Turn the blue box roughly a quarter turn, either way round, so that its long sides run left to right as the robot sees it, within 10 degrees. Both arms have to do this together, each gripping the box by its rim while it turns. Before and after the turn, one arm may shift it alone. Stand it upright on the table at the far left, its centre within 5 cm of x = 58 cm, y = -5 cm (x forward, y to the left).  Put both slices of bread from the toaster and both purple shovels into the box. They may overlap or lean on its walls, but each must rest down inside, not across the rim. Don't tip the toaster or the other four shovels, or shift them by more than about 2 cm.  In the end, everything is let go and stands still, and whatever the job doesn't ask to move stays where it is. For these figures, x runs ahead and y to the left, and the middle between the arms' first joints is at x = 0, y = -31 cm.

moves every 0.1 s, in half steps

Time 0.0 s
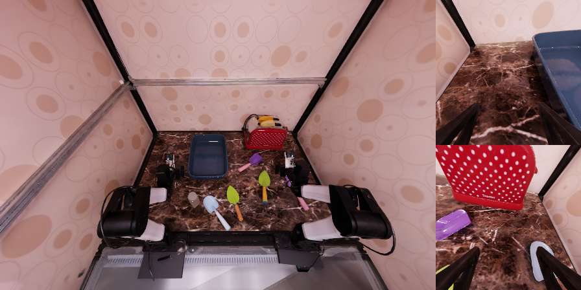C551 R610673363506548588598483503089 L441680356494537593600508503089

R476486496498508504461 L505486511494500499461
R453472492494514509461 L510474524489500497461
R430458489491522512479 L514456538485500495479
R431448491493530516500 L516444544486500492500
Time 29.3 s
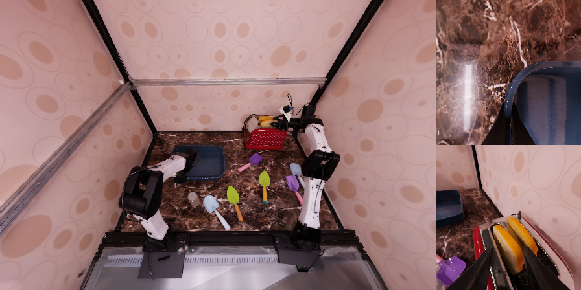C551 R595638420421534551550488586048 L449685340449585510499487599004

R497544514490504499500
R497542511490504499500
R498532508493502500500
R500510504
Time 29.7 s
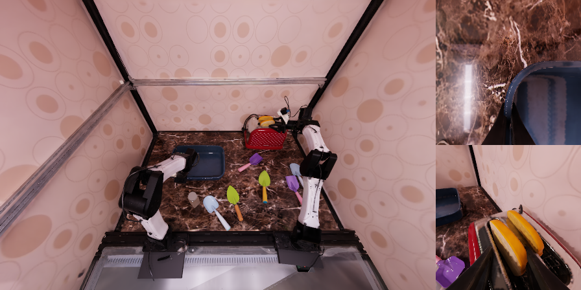C551 R595644422422537550551492585048 L449685340449585510499487599004

R501496502
R500496500
hold
hold
R496500498500500500495
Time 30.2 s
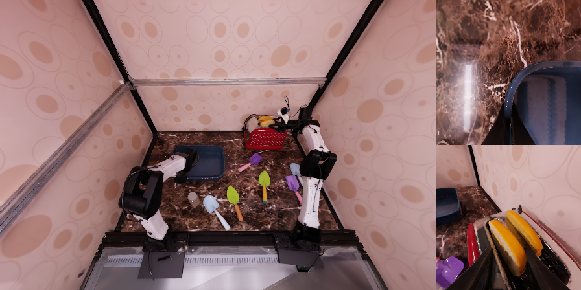C551 R595644422422537551552492585047 L449685340449585510499487599004

R492502498500498500495
R492502498500498500492
R493500497502498499492
R496498498502498499492
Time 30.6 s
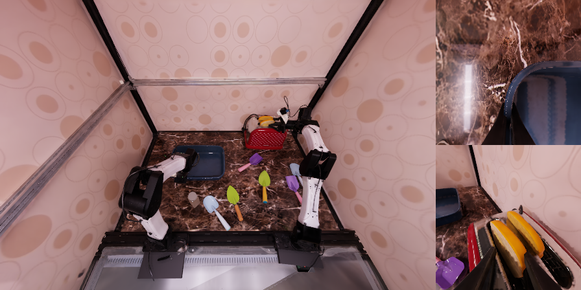C551 R594644422422537550551492585036 L449685340449585510499487599004

R498500497500500500492
R498498497502500499492
R498500497502500499492
R499498498500500500492
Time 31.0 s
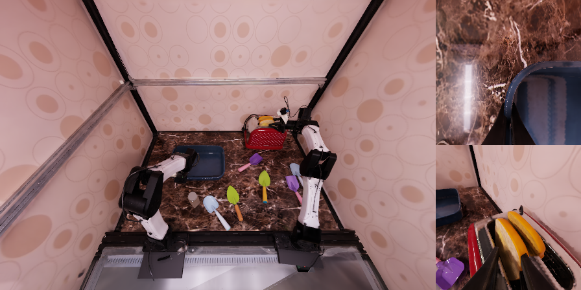C551 R594644422421536550551492586027 L449685340449585510499487599004

R499498498499500498492
R499498498499500498492
R499498498499500498492
R500498500500500500492
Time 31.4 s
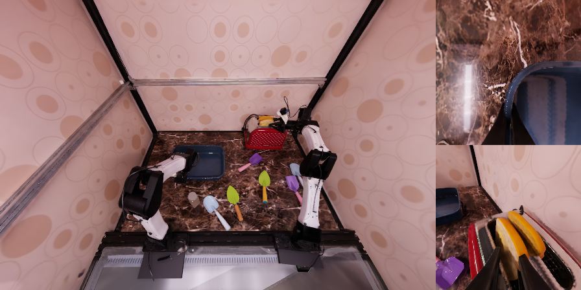C551 R594644422422537550551491586023 L449685340449585510499487599004

R500498500500500500495
R500488500501496506495
R499478498506492513506
R503466498512488523500
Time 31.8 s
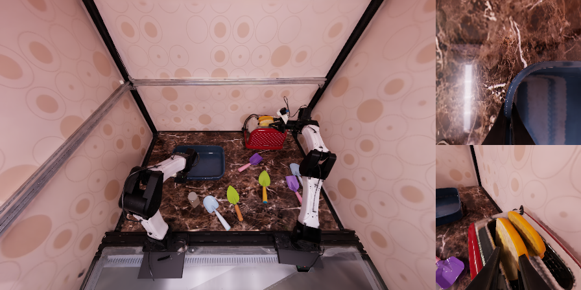C551 R594644422421536550550492586023 L449685340449585510499487599004

R508454497519484531500
R514446496522484536500
R521442496524488532500
R526438496527490528500
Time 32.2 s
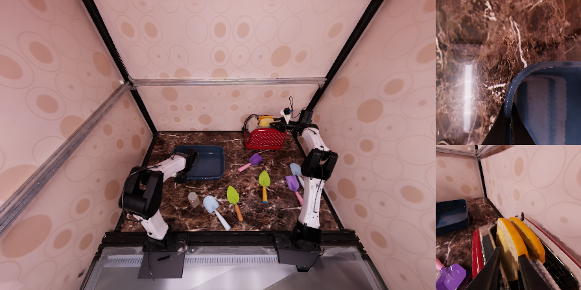C551 R594642422414522547547497588022 L449685340449585510499487599004

R528434497529490524500
R531430497529492520500
R532424494528492515500
R529418494527494509500
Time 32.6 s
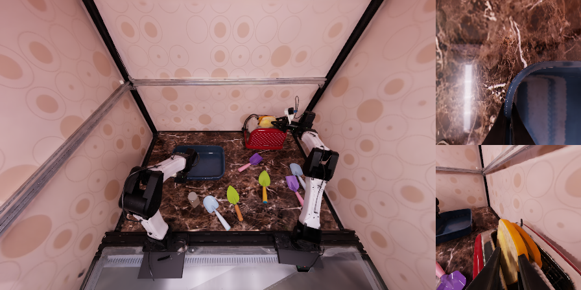C551 R596638422411509544544499590022 L449685340449585510499487599004

R526416493526492508500
R523436495523496502500
R520450495521498499500
R520470497515500498500
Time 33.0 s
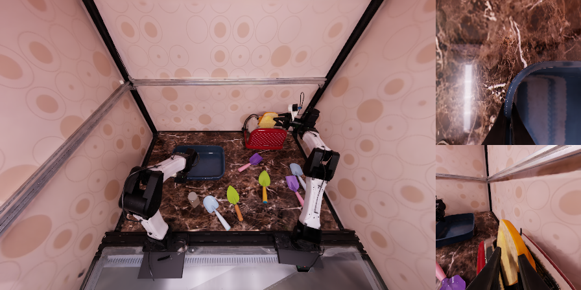C551 R597631421409504542542496591021 L449685340449585510499487599004

R520480497512500497500
R521482499512502497500
R521486499511502498500
R519492500508502497500
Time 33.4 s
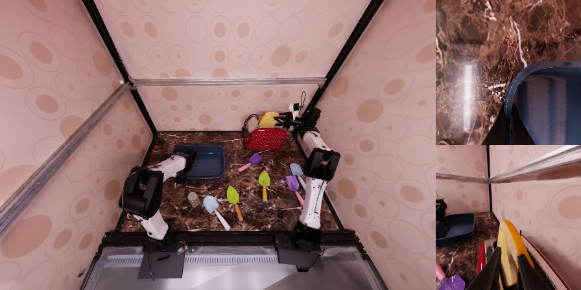C551 R598629421409503541541493591021 L449685340449585510499487599004

R515496502506502499500
R511500503
R507506503
R502510503
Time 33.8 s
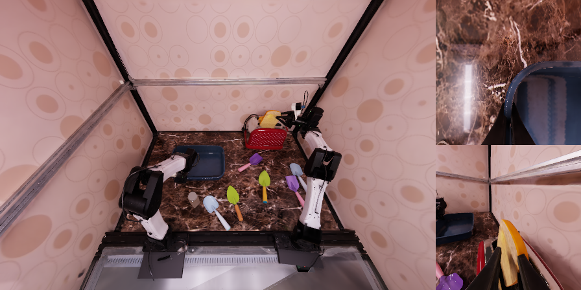C551 R599627420409502541541489591021 L449685340449585510499487599004

R500512504
R500512504
R500512504
R500512504
R500512504
R500510504
R499510503
R499510503497502499490
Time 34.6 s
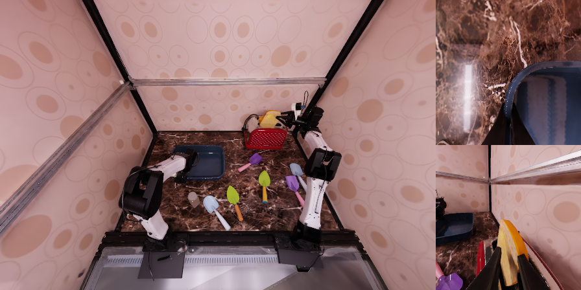C551 R600627420409502541541489591021 L449685340449585510499487599004

R499510503
R499510503498502501481
R500508504498502501481
R500506504500502500482
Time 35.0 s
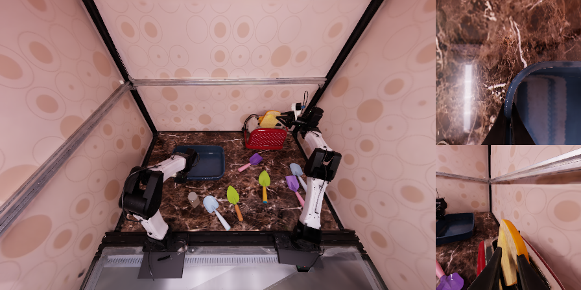C551 R600627420409502541541490591019 L449685340449585510499487599004

R499490503
R501474502502504499490
R502450499503506498490
R502426499507506496490
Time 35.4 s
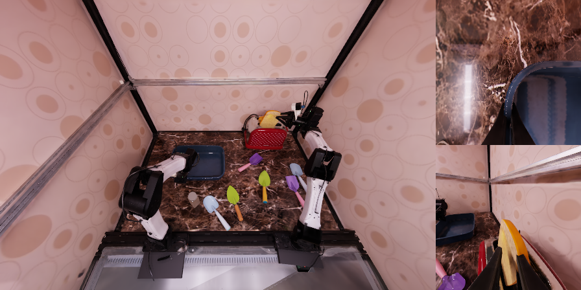C551 R600627420409503541541493591019 L449685340449585510499487599004

R501398494515510493490
R500374488523512491490
R482384464529512487483
R465380437538510481484
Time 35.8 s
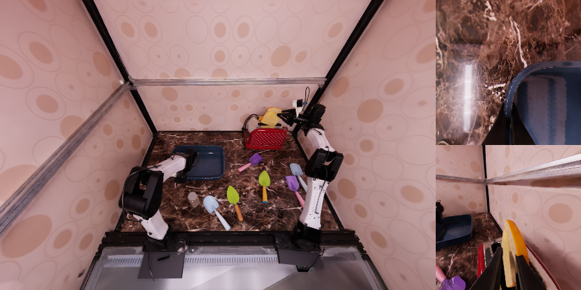C551 R600623420412505547546493588016 L449685340449585510499487599004

R460380431542506481485
R447384418547498480486
R433400410547492480486
R425416405543488483486
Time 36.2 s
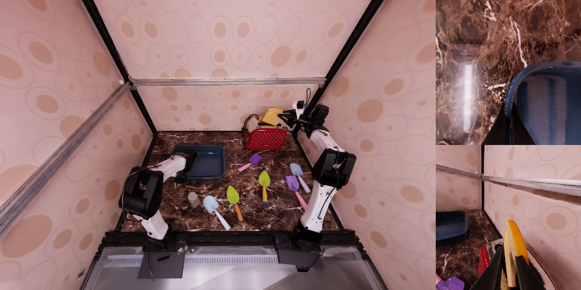C551 R596618412416507553551480584016 L449685340449585510499487599004

R418416405547484480490
R413416406549480481490
R414420407547480480490
R407430411547476480490
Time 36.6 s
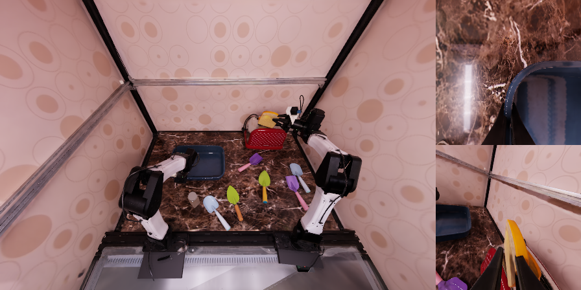C551 R586618403414508551546466582015 L449685340449585510499487599004

R404440418547474480490
R404448421545472482490
R401458427543470483490
R403462431542470484490
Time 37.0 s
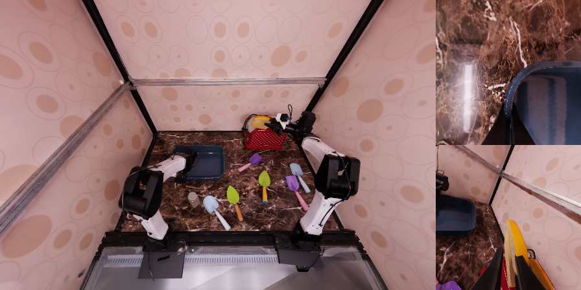C551 R573621396411510545535452580015 L449685340449585510499487599004

R402464433542468484490
R428456441533474489490
R429458443531474490490
R427462444531472490490
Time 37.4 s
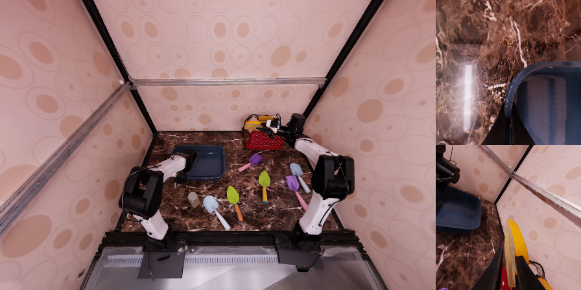C551 R562625393409514539524441577015 L449685340449585510499487599004

R413470439532468487490
R426462445525472491490
R427468447525472491490
R429474450526472493490
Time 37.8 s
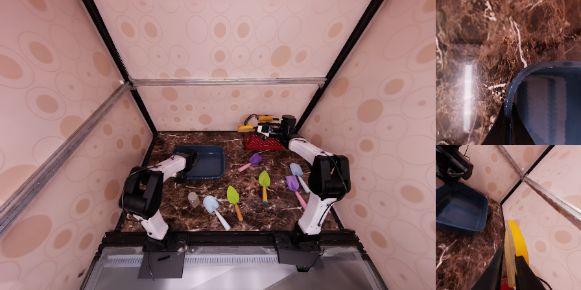C551 R551629389407518532513434574015 L449685340449585510499487599004

R416480448530470491490
R429474454525472494490
R429480457523472495490
R429486462522472494490
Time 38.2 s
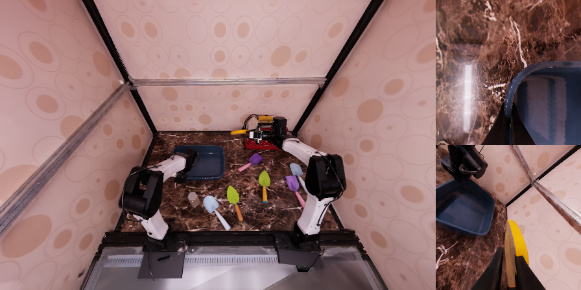C551 R541634384406523526501427568015 L449685340449585510499487599004

R416490460525470491490
R431478461521472496490
R431478461521472496490
R432480462521472496490
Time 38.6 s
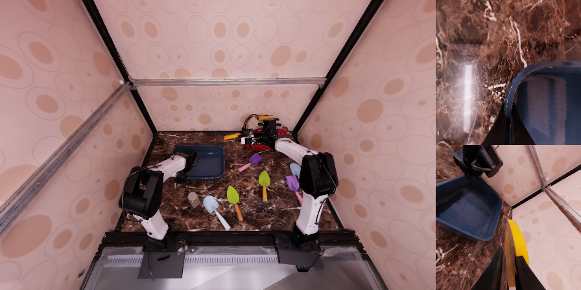C551 R531639381406529519489423562015 L449685340449585510499487599004

R419486461523470495490
R431478461519474500490
R428480460518474498490
R428480464521474499490
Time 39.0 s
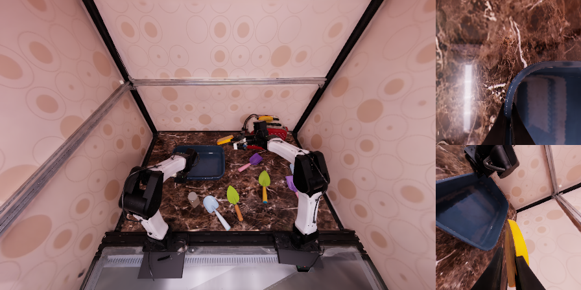C551 R521645378407534513478420555015 L449685340449585510499487599004

R419484463524472497490
R432478462517474501490
R431480461516474499490
R430478466518474498490
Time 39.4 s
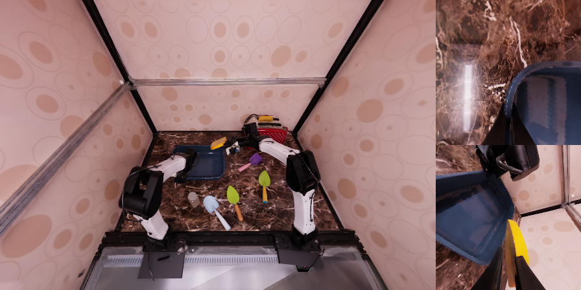C551 R511651375409540508468418547015 L449685340449585510499487599004

R418482466520472497490
R433476464513476502490
R434484461511478503490
R434488466511480503490
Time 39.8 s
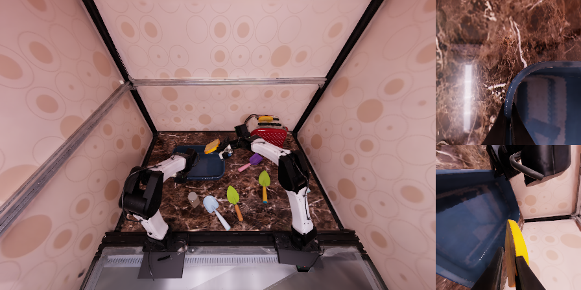C551 R501656372411546503458417538015 L449685340449585510499487599004

R423490470514480503490
R412496465512478504490
R411500463509480506490
R419496468507482507490
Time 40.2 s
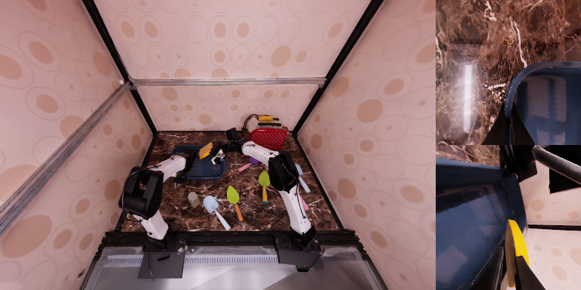C551 R490665369414551500451418531015 L449685340449585510499487599004

R420496474506486510490
R421492478507488512490
R425486481507488515490
R440470483505490516490
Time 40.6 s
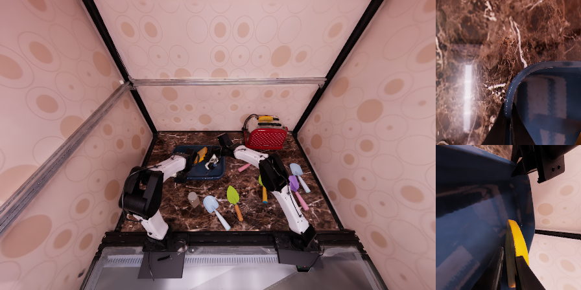C551 R481675367416554498448419528015 L449685340449585510499487599004

R447462486502492518490
R453462485499492517490
R449468482498492515490
R451472478495492515490
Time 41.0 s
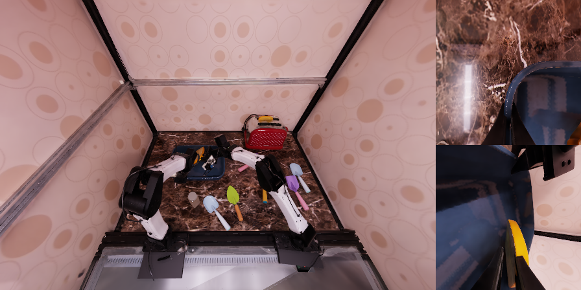C551 R477676368415552500449417524015 L449685340449585510499487599004

R456472475494492513490
R460474473491492512490
R464476473490492511490
R463480471490492511490
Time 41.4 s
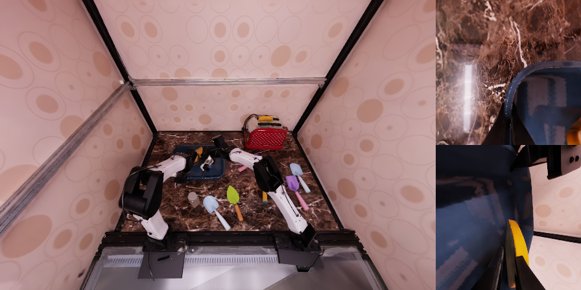C551 R474677368414551501451416523015 L449685340449585510499487599004

R465482470487492510490
R467484469487492510490
R471482469486492508490
R477482467485492507490
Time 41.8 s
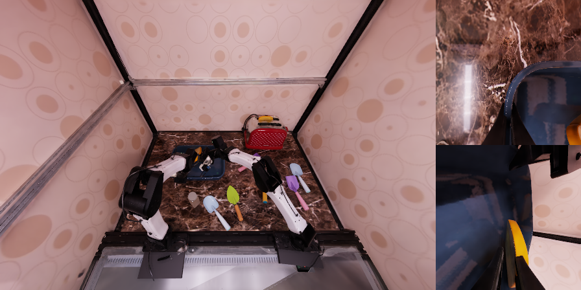C551 R472678368413550502452415522015 L449685340449585510499487599004

R479480466485492507490
R480480468485492507490
R480480468485492507490
R480480468485492507490
R480480468487492506490
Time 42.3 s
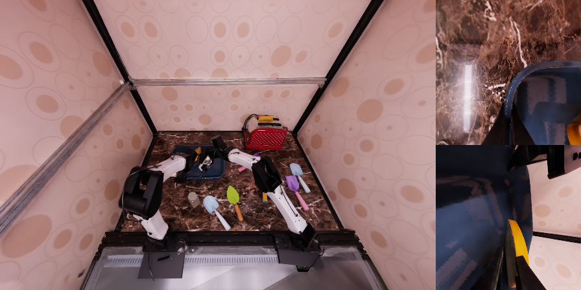C551 R471677368413550501452415524016 L449685340449585510499487599004

R484482470490490506490
R491486477491492505490
R499488491496494505490
R504490502
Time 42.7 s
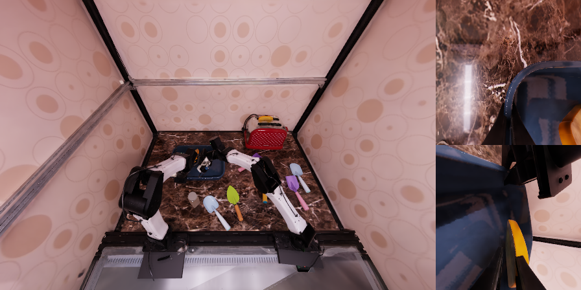C551 R469676363412548495452416526016 L449685340449585510499487599004

R504492507
R505492511
R503492512
R503492512
R502492511
R501492509
R500492507
R500492507
R500492507
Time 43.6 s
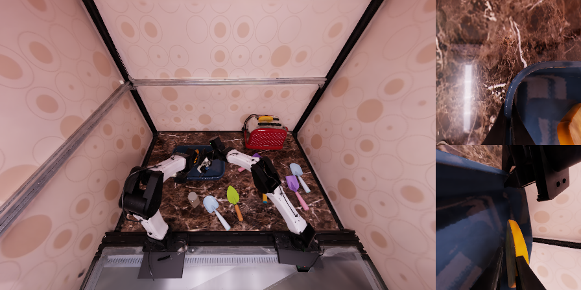C551 R469676363412548494453416526016 L449685340449585510499487599004

R500494507504502502539
R500494507503502501539
R500496504503502501529
hold
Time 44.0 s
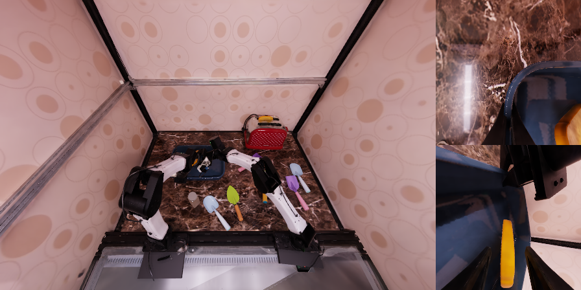C551 R469675363412547495454415525053 L449685340449585510499487599004

hold
hold
hold
R529488501
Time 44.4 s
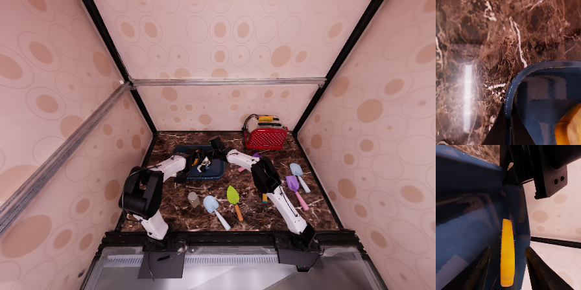C551 R469676364412547495453415525053 L449685340449585510499487599004

R555474501
R552470501
R570424506500502507500
R584394502497504511500
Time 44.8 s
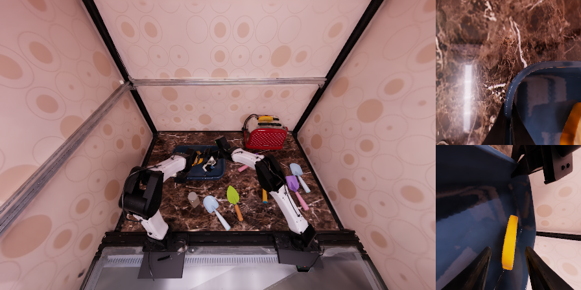C551 R479677366413550498452418529053 L449685340449585510499487599004

R599376497488512515500
R604364504482520520500
R602368505476526522500
R598376503470528523500
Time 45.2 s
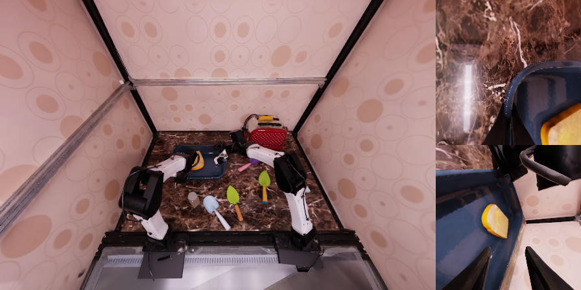C551 R498660369411544506462417541053 L449685340449585510499487599004

R587396500470526521500
R577412499470524521500
R572426498474522519500
R547448492478512514500
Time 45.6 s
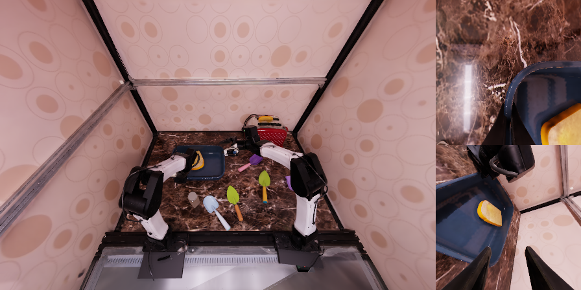C551 R512649372409539516476420556053 L449685340449585510499487599004

R550452493480512513500
R558454495479514515500
R571452493476518515500
R557454497482514513500
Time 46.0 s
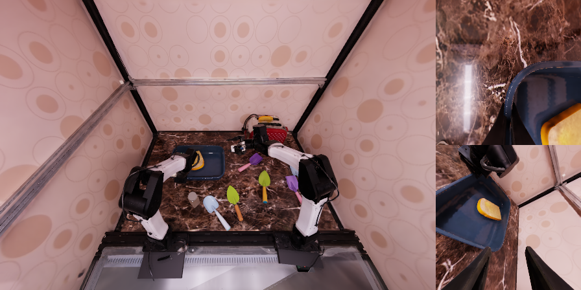C551 R522645374410537522485426565053 L449685340449585510499487599004

R557454497483512515500
R561462495482512516500
R574468494479514515500
R556468496484512512500
